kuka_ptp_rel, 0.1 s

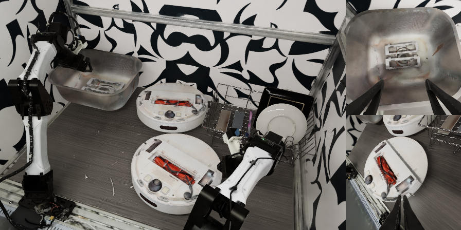R joints -19 69 59 -72 -41 -46, 232 -267 183, 32 58 -75, 55 -76 -35, 4. L joints 19 128 141 -69 13 18, 525 428 239, 56 -6 -82, -8 -100 2, 81. Camera -285 -271 892, 68 23 -69, 31 -95 0

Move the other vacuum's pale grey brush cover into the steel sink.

L: PTP_REL {A1 -0.02, A2 0.07, A3 0.21, A4 -0.06, A5 -0.02, A6 -0.02}
L: GRIP(81.8)
